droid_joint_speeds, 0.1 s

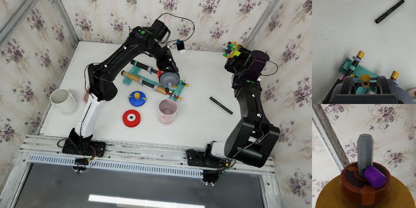R joints -16 76 55 8 -16 105, 430 -371 295, 98 3 -20, -20 32 -92, 60. L joints -36 137 147 -70 32 35, 392 -93 214, 2 -68 -74, -99 -14 9, 56. Camera -188 -47 839, 50 3 -87, 9 -100 2

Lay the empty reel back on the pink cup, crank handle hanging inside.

[0.00, 0.00, 0.00, 0.00, 0.00, 0.00, 0.42, -0.01, -0.67, -1.36, 1.44, 0.46, 0.62, 0.47]
